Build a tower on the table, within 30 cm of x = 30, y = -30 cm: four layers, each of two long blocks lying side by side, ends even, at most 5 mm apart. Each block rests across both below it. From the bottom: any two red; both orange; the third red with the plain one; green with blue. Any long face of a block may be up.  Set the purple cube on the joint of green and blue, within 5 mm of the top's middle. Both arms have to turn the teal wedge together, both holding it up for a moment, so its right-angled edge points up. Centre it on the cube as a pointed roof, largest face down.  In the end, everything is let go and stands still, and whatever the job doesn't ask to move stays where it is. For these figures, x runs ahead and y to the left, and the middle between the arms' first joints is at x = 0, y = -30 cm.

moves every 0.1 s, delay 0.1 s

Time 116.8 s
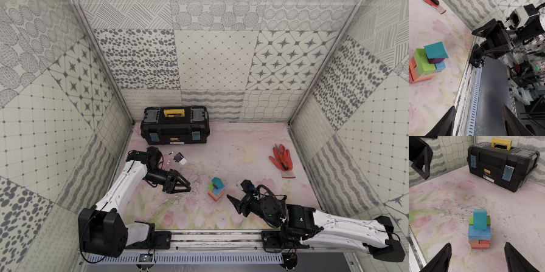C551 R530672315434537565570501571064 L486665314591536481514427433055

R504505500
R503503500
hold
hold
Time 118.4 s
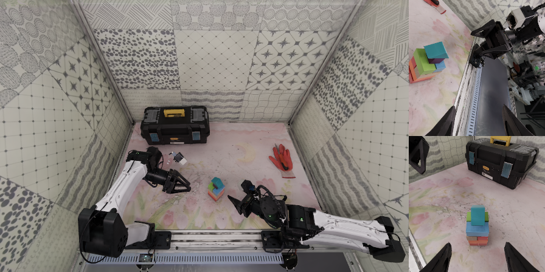C551 R531673315435538565571500570064 L486665314591536481514427433055

done
